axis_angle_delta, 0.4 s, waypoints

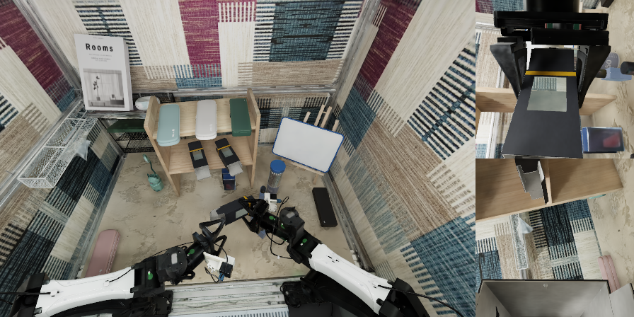R 242 -65 234, 60 79 -11, -20 2 -98, 61. L 157 7 250, 66 -74 -15, -21 1 -98, 92. Camera -83 -31 900, 64 -4 -77, -6 -100 0

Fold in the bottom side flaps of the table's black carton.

right gripper: 5.8
left position: 1.4 0.3 0.0; rotation: 0.06 0.17 0.98 2.8
